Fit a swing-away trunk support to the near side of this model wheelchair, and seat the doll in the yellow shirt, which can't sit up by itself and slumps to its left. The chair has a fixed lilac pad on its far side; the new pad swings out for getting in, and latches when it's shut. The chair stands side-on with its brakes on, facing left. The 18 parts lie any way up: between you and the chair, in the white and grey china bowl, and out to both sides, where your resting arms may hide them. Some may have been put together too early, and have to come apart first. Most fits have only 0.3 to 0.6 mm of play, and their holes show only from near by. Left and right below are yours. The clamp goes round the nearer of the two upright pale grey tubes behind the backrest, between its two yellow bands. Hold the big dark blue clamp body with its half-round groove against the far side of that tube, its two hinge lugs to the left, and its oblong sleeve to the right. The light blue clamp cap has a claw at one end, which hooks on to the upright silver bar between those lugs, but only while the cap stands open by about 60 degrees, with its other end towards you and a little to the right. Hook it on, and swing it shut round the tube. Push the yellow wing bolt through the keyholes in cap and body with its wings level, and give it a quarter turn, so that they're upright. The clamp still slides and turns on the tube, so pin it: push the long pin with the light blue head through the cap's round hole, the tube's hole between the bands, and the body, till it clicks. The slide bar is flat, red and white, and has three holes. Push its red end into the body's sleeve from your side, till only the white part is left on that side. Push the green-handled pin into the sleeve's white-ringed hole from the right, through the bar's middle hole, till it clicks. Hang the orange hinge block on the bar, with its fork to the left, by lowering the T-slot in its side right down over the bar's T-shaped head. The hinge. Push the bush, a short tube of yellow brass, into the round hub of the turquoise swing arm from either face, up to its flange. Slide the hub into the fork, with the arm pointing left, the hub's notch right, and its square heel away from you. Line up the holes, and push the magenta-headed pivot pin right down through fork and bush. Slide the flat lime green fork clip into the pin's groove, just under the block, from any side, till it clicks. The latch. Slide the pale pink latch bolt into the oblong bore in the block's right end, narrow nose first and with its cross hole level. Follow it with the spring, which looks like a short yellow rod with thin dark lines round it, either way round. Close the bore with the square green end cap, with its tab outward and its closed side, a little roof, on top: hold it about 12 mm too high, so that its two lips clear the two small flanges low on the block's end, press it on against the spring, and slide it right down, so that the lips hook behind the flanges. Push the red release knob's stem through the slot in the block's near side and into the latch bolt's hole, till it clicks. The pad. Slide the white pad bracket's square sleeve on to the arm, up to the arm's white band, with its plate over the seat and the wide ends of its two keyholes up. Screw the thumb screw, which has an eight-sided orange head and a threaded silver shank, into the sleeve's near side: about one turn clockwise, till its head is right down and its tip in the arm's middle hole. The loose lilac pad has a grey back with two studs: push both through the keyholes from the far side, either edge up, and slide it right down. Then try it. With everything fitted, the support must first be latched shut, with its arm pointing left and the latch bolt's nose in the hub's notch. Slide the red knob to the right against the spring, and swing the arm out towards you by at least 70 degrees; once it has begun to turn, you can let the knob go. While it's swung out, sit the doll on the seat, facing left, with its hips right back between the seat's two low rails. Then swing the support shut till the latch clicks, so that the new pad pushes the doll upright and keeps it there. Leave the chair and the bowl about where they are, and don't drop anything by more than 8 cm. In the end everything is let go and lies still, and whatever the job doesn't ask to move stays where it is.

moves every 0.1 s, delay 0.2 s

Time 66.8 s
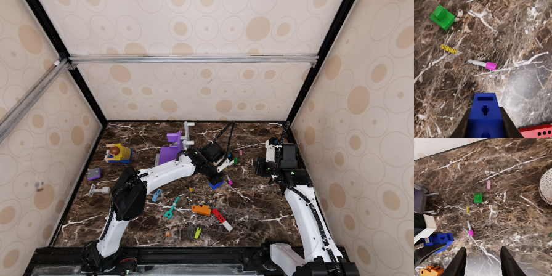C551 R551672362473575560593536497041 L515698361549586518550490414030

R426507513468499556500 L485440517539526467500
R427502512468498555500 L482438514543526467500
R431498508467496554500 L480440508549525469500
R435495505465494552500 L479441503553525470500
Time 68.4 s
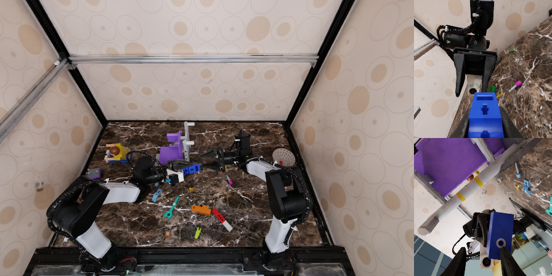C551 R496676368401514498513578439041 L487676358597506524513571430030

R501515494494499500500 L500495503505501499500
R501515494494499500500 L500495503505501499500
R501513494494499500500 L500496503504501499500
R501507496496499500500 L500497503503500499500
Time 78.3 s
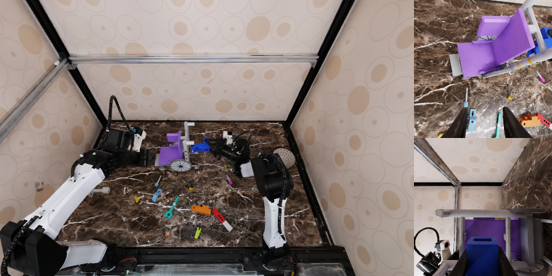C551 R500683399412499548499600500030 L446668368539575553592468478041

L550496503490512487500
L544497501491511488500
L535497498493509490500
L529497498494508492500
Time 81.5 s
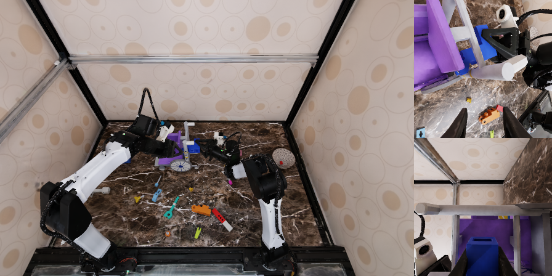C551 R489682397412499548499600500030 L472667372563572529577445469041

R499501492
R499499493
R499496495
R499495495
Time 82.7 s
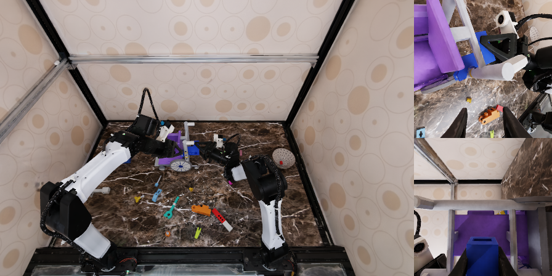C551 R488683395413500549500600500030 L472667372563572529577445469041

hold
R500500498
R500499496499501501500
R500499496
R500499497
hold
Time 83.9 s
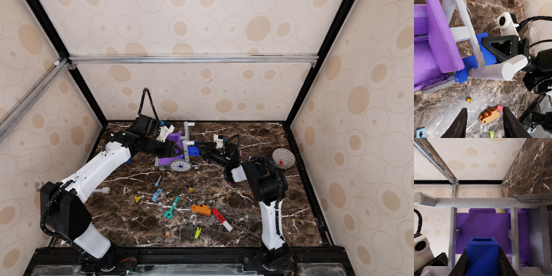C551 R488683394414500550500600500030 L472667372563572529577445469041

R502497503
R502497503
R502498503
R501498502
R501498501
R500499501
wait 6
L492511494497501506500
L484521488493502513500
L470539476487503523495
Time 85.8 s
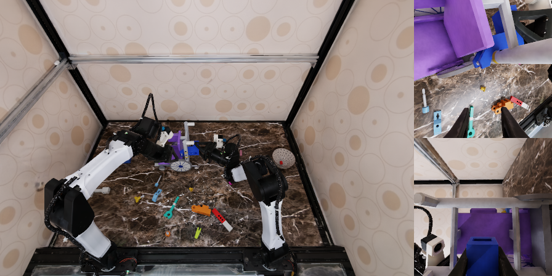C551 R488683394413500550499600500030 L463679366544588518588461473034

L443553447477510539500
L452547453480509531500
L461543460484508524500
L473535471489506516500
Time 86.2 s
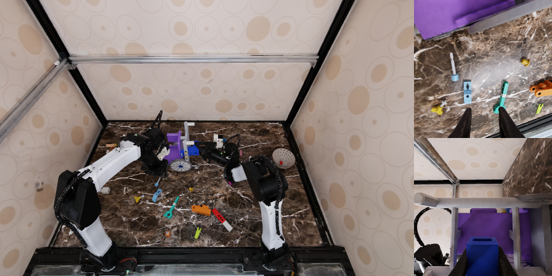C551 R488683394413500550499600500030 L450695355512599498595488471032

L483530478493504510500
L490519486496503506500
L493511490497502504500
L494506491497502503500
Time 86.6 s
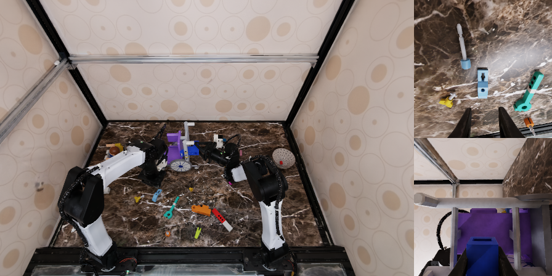C551 R488683394413500550499600500030 L445704350501600491595496468032

L494505489496501503500
L494505488495501503500
L494505487495501503500
L494504488495501503500
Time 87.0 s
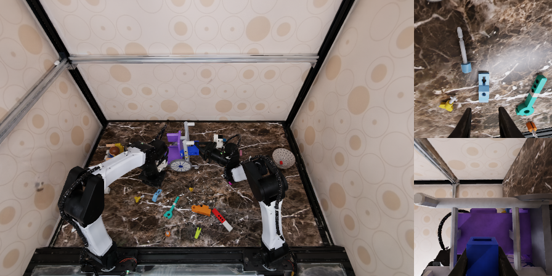C551 R488683394413500550499600500030 L445704351501600492595497468032

L495503489496501502500
L497501493497501502500
L499500496
hold
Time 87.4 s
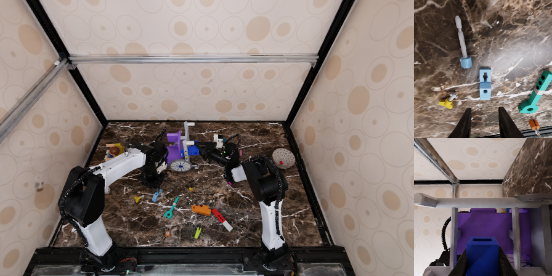C551 R488683394413500550499600500030 L444706348499599489594498467032

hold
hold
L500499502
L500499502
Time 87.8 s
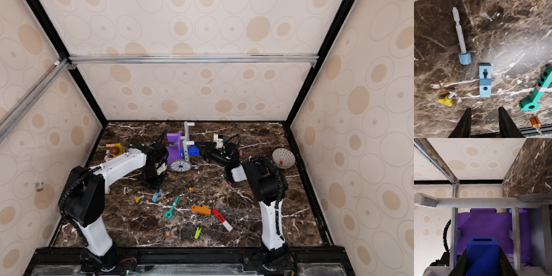C551 R488683394413500550499600500030 L443706348498599488594498467032

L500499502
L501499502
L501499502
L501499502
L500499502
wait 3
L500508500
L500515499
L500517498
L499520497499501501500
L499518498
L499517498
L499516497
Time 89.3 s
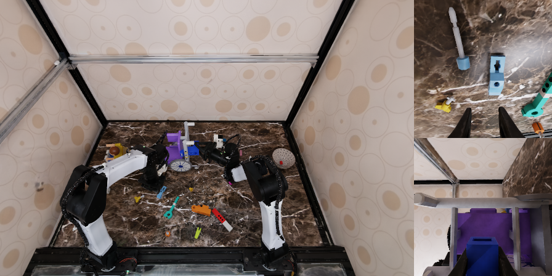C551 R488683394413500550499600500030 L443710348497599487594498466032

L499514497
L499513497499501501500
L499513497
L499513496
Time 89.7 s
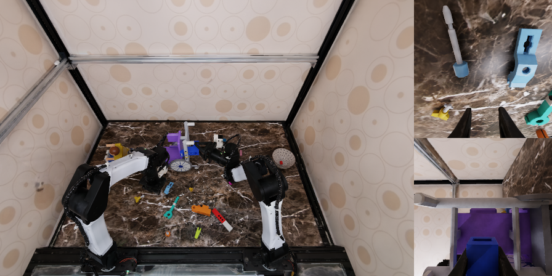C551 R488683394413500550499600500030 L443713347497599488594499466032

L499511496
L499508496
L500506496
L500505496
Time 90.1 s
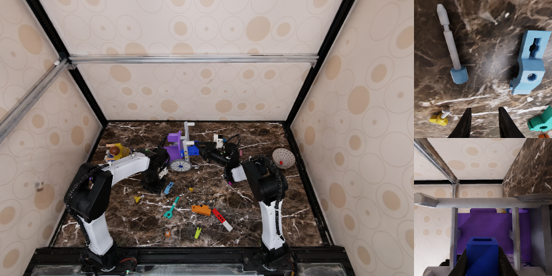C551 R488683394413500550499600500030 L443715348497599487594499466032

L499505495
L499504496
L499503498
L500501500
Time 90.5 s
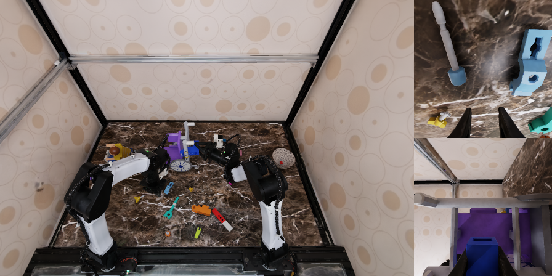C551 R488683394413500550499600500030 L443716347496599487594499466032

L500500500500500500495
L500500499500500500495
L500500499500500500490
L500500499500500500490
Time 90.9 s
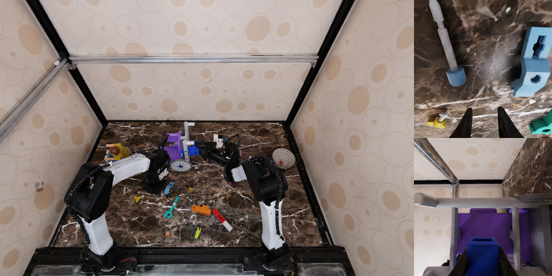C551 R488683394413500550499600500030 L443716347496599487594499466027

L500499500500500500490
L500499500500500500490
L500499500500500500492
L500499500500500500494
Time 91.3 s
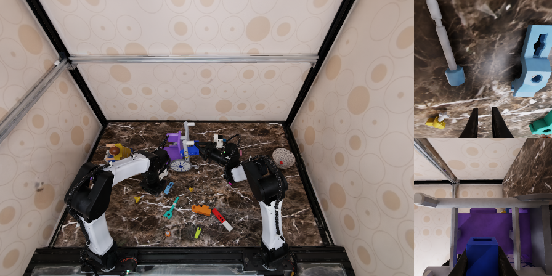C551 R488683394413500550499600500030 L443716346496599487594499465012

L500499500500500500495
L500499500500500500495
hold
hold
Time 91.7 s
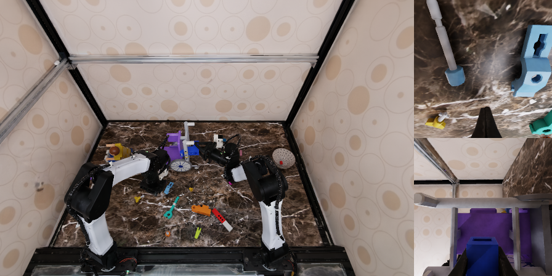C551 R488683394413500550499600500030 L443716346496599487594499465000

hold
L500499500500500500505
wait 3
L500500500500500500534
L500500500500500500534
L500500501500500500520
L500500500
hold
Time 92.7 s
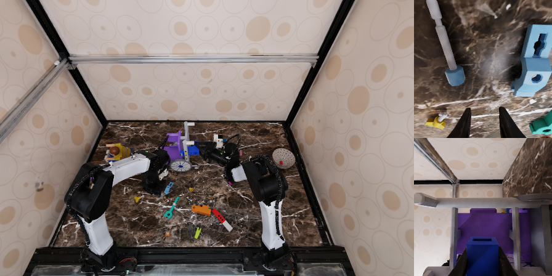C551 R488683394413500550499600500030 L443716346496599486594499465033

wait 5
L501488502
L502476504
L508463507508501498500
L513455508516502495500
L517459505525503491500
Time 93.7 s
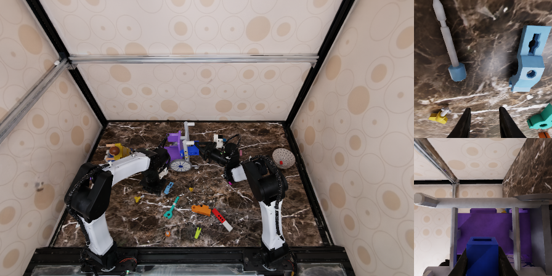C551 R488683394413500550499600500030 L444712348496599487594499465033

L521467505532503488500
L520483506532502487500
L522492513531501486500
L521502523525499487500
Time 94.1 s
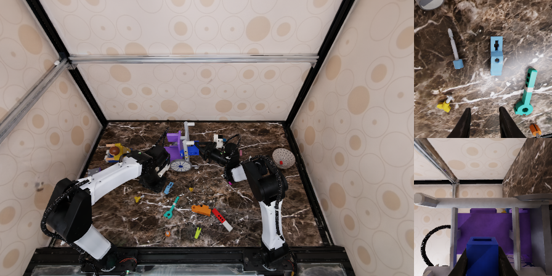C551 R488683394413500550499600500030 L448702345504599512591501458033

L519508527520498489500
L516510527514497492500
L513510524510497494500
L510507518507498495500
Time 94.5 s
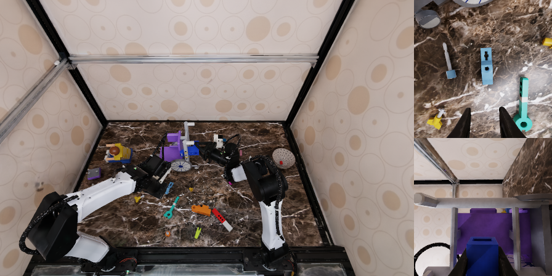C551 R488683394413500550499600500030 L452705348512595528590501457033

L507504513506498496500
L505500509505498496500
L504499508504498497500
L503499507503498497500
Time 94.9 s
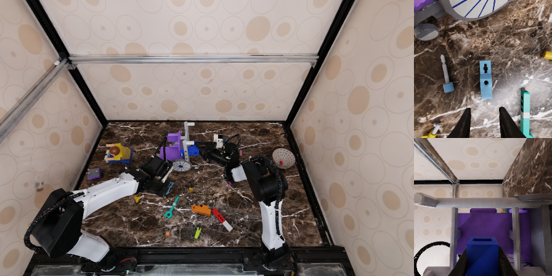C551 R488683394413500550499600500030 L454707350514594531590501457033

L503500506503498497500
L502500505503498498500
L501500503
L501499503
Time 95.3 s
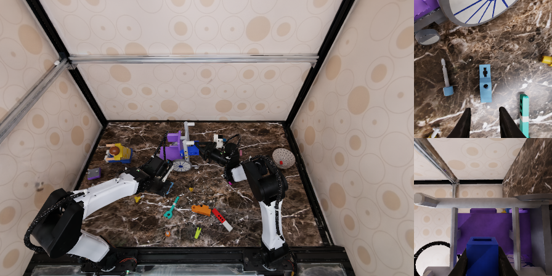C551 R488683394413500550499600500030 L454707351515593533591501458033

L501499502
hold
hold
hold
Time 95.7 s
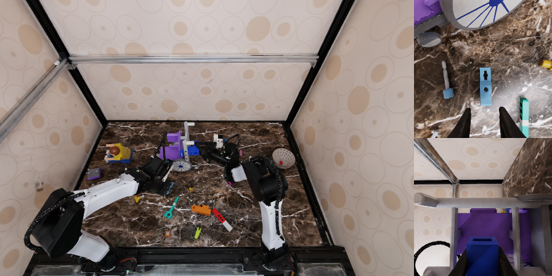C551 R488683394413500550499600500030 L455707352515592535591500459033

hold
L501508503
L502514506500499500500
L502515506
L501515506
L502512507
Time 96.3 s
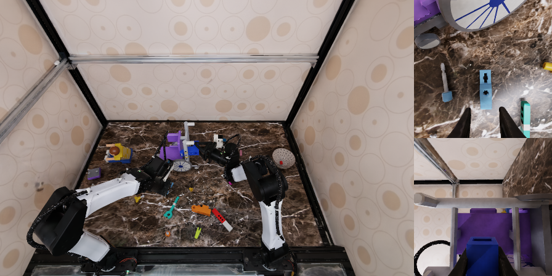C551 R488683394413500550499600500030 L455710353515593534591501459033

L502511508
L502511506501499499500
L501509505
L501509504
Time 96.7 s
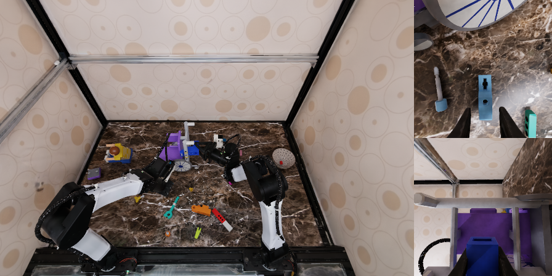C551 R488683394413500550499600500030 L456713355515593535591500459033

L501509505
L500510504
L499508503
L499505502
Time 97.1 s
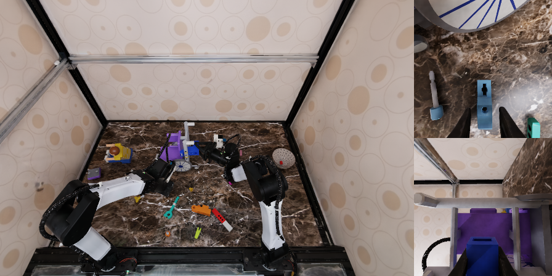C551 R488683394413500550499600500030 L457716356516592536591500460033

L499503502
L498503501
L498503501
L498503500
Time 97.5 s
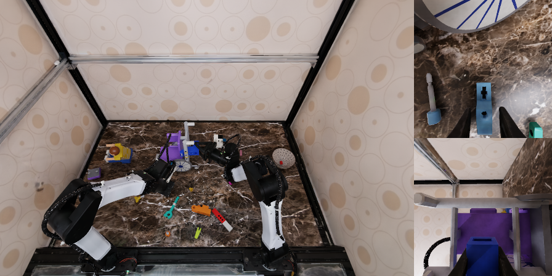C551 R488683394413500550499600500030 L457716356516592536591500460033

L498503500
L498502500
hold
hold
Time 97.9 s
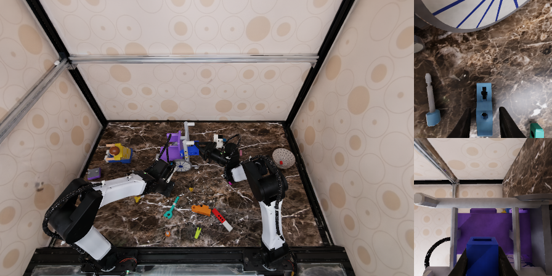C551 R488683394413500550499600500030 L457717356516592536592500460033

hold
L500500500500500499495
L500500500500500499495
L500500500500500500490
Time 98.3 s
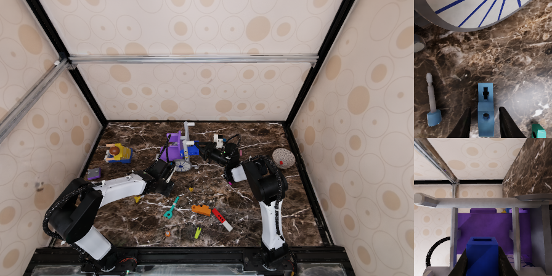C551 R488683394413500550499600500030 L456717356515592536592500460032

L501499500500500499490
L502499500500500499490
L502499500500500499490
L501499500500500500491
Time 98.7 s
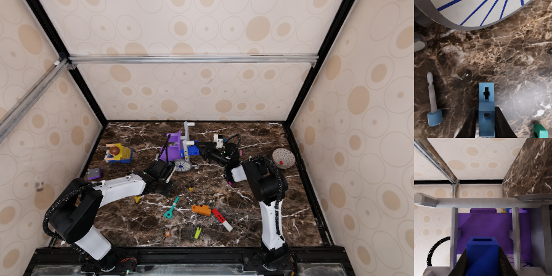C551 R488683394413500550499600500030 L456717356515592536592500461018

L501499500500500500495
L501499500500501500495
L501499500500501500495
L501499500500501500505
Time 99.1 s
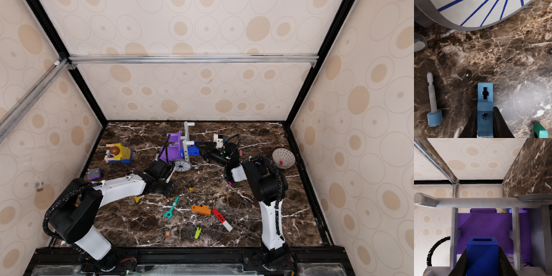C551 R488683394413500550499600500030 L456717356515592536592500461017

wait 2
L501488500
L501476500
L494466489500498499500
L488459478501497498500
L481470466501495498500
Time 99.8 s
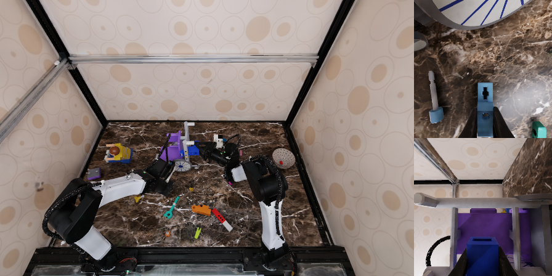C551 R488683394413500550499600500030 L456715356515593535592500461017

L476490458498494500500
L478516463496495502500
L484527475496496503500
L491525489499497502500
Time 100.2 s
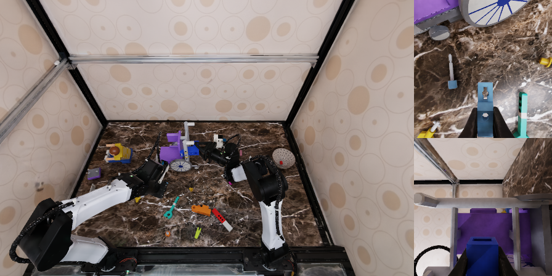C551 R488683394413500550499600500030 L450706346517591537593498464018

L498518500502498500500
L501509505503498499500
L502504505503499500500
L501501504503499500500
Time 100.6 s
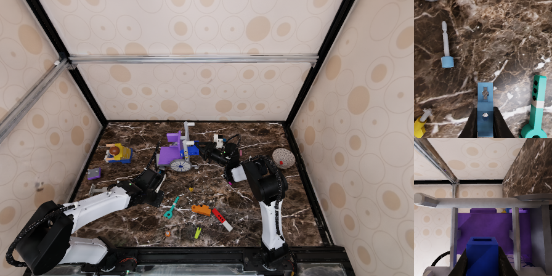C551 R488683394413500550499600500030 L448714342515593534594498466018

L500501502
L499502501
L498502500
L498502499
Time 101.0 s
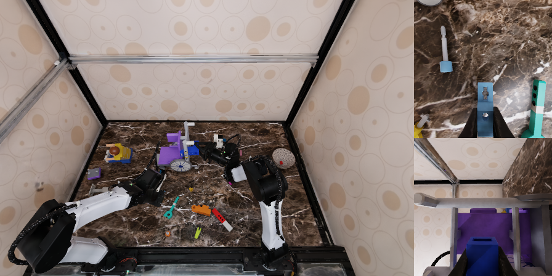C551 R488683394413500550499600500030 L449714343516592536594497466018

hold
hold
hold
L500503500
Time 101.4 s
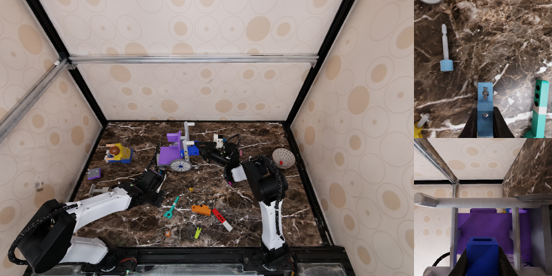C551 R488683394413500550499600500030 L448714343514592537594499467018

L500506500499499500500
L500508500
L501509500498499500500
L501509500
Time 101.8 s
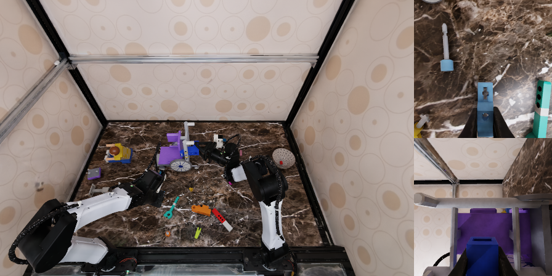C551 R488683394413500550499600500030 L448715343514592537594499467018

L501506500
L501503500
L500502499
L500502498
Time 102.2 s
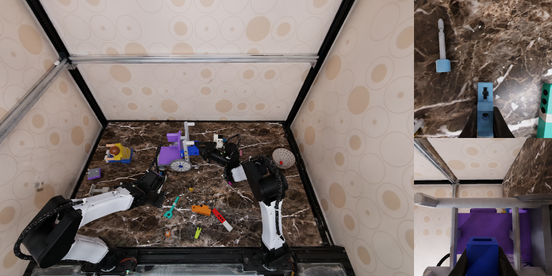C551 R488683394413500550499600500030 L448717344514592536595499468018

L500502498
L500502498
L500502498
L500502498
L500502498
L500502498
L500502498
L500502498
L500502498
L500502498
L500502498
L500501499
L500500500500500500500
L500500500
hold
L500500500500500500514
L500500500500500500510
L500499501500500500506
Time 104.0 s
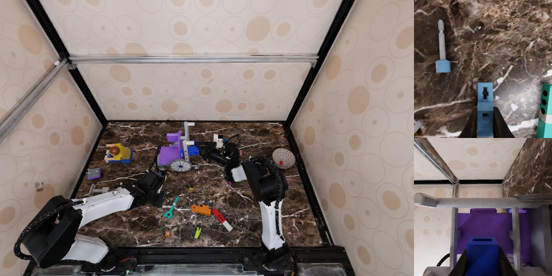C551 R488683394413500550499600500030 L448717344514592536595499468021

L501496503
L502495503
L502495503
L501495503
L501495503
L502495503
L502495503
L501496503
L501497502
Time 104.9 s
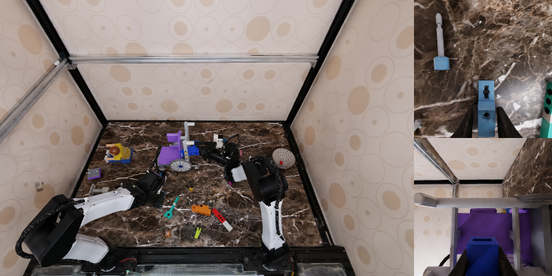C551 R488683394413500550499600500030 L448718343513593535595499468028

hold
hold
hold
L500500500495500502500
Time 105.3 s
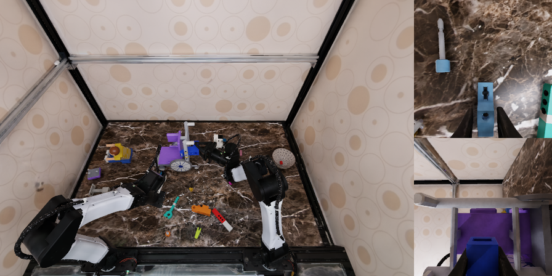C551 R488683394413500550499600500030 L448717344513592536595499468028

L500500500489500504500
L499501499484501505500
L495506495480501507500
L491510489477501509500
L491511486476501509500
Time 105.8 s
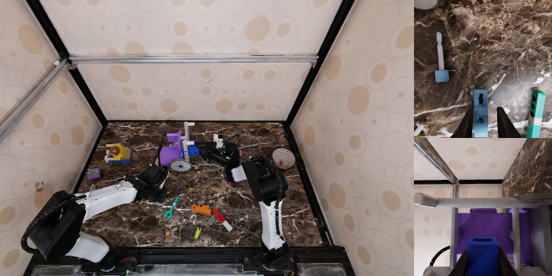C551 R488683394413500550499600500030 L451714347513594530595497468028

L491510485476502509500
L490510484475502509500
L490509484475502510500
L490508484475502510500
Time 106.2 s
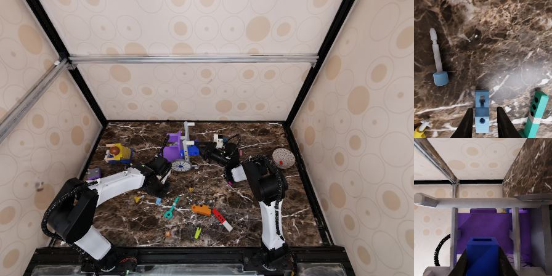C551 R488683394413500550499600500030 L450714347506599510595498469028

L490508483480501508500
L489507482485501506500
L489507482490501504500
L491507486492501503500
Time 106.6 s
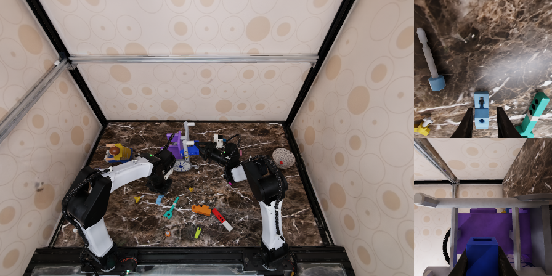C551 R488683394413500550499600500030 L451715347500600496595498468028

L492507490494500503500
L492507491494500503500
L493507492495500502500
L495506494496500502500
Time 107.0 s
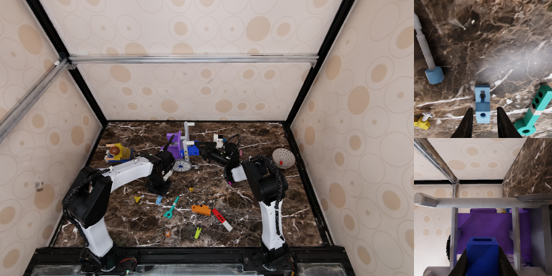C551 R488683394413500550499600500030 L449715345499600492595498468028

L498504496
L499503496
L499502497
L500501498
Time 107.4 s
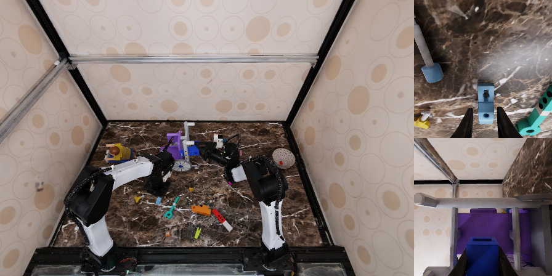C551 R488683394413500550499600500030 L448716344498599489595499468028

hold
hold
L501500500500500500495
L500500500500500500495
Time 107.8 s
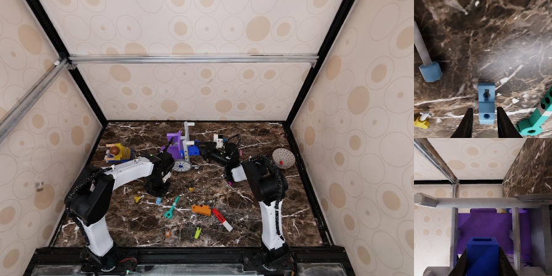C551 R488683394413500550499600500030 L448716344497599489595499468028

L500500500500500500490
L500500500500500500490
L500500500500500500490
L500500500500500500491
